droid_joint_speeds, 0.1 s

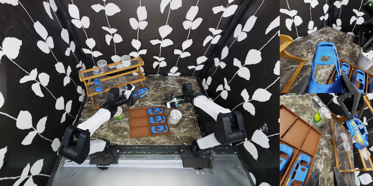R joints 14 85 56 -29 -62 -102, 285 -95 192, 7 91 -40, 70 24 67, 23. L joints -19 70 38 13 35 7, 319 96 225, 55 -79 -27, -80 -59 8, 50. Camera -158 75 873, 61 0 -79, 1 -100 1

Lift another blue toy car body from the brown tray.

[0.31, 0.54, 0.62, -0.64, 0.97, 0.79, 0.38, -0.04, -0.04, 0.01, 0.00, -1.70, -0.42, 0.92]
